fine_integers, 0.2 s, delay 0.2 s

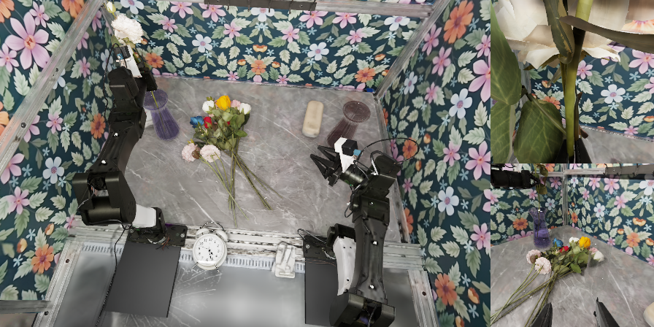R 219 -199 278, 61 78 -11, 79 -61 -1, 35. L 456 375 344, 98 15 -9, 16 -98 10, 7. Camera -183 -6 946, 46 3 -89, 8 -100 1
21861,-19857,27756,-17800,-8641,-15966,3549,45605,37538,34421,-22782,-2917,-20881,672

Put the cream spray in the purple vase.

21861,-19857,27759,-17792,-8659,-15943,3426,45654,37570,29929,-22873,-2925,-20931,0
